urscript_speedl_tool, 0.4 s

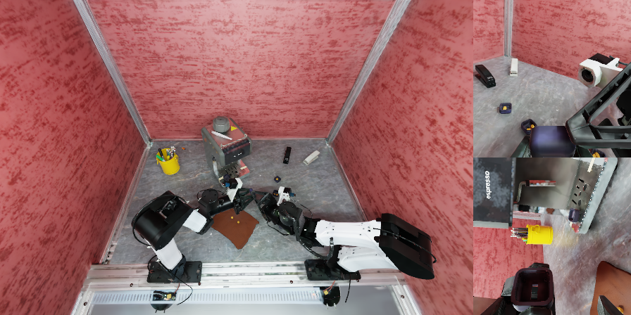R 90 708 377, -60 28 75, 34 94 -8, 65. L 66 704 395, 92 2 39, 39 -17 -91, 30. Camera 870, 1 77 64, 100 -1 0

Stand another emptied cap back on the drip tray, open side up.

speedl(in_tool([-0.001, 0.002, 0.002, -0.01, 0.01, 0.01]), a=5) # right
rq_move(93) # right
speedl(in_tool([-0.002, 0.000, 0.001, -0.01, -0.01, -0.01]), a=5) # left
rq_move(203) # left
